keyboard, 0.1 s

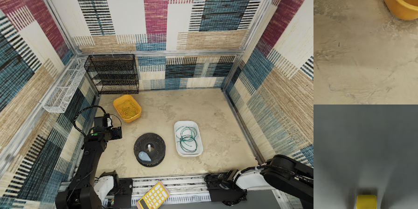R 496 851 -61, -20 98 -5, 25 0 -97, 23. L -289 730 375, -8 83 54, 99 1 14, 92. Camera 869, -2 78 63, 100 2 0

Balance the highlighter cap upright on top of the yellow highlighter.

R> x15
